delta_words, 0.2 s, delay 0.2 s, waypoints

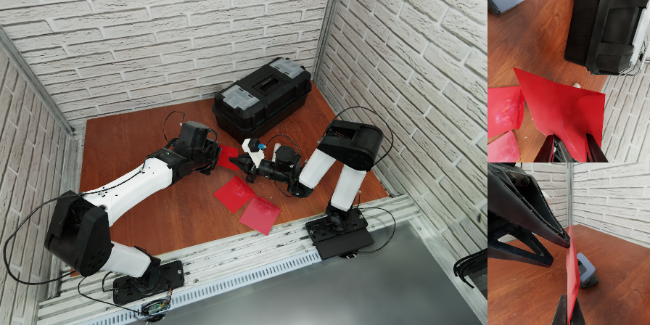R -35 719 550, -93 3 36, 36 0 93, 2. L -87 683 550, 36 65 67, 30 -76 57, 27. Camera 877, 0 80 60, 100 0 0

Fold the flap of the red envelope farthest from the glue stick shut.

R up 4 near 2 ccw 1 tipleft 1 close 2 L tipaway 0 open 1
